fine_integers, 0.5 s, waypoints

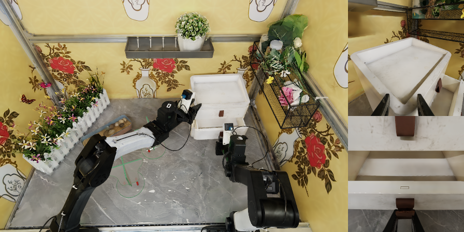R 384 -312 108, 90 5 -44, 5 -100 0, 19. L 474 -186 250, 69 -72 -6, -72 -69 -1, 35. Camera -138 -71 894, 64 -2 -76, -2 -100 1
38366,-31178,10847,-26418,-711,-16479,1946,47407,-18569,25046,18020,-7788,17145,3526

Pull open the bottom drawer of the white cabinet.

43473,-30771,10807,-25600,-545,-17661,0,47285,-18329,22061,18960,-8043,16376,3474
